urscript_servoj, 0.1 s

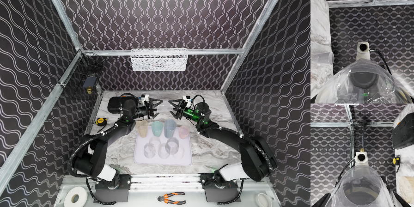R joints 26 83 46 38 -34 90, 349 -29 285, 50 87 1, 1 1 -100, 70. L joints -23 87 48 39 48 -90, 346 29 285, 34 -94 0, -1 0 100, 82. Camera -123 58 881, 63 0 -77, -1 -100 -1
servoj([0.4579, 1.4559, 0.7977, 0.6712, -0.5979, 1.5631]) # right
rq_move(65) # right
servoj([-0.3940, 1.5107, 0.8439, 0.6784, 0.8415, -1.5653]) # left
rq_move(32) # left

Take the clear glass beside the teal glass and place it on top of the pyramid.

servoj([0.4581, 1.4566, 0.7970, 0.6860, -0.5975, 1.5695]) # right
rq_move(76) # right
servoj([-0.3940, 1.5108, 0.8436, 0.6744, 0.8417, -1.5716]) # left
rq_move(0) # left
